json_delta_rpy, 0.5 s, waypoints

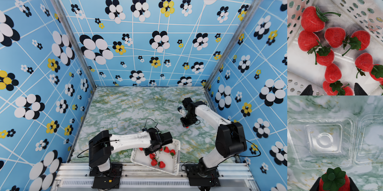R 280 -247 87, -1 -5 -100, 41 -91 4, 34. L 108 20 97, 10 1 -99, 41 -91 3, 57. Camera -108 68 900, 64 0 -77, 1 -100 0

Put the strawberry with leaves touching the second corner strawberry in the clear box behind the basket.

{"right": {"position": {"x": 6.5, "y": 4.5, "z": 1.5}, "rotation": {"roll": 2.1, "pitch": -1.1, "yaw": 0.4}, "grip": 0.31}, "left": {"position": {"x": -2.8, "y": 6.3, "z": 0.0}, "rotation": {"roll": 1.8, "pitch": 0.9, "yaw": 0.2}, "grip": 0.60}}
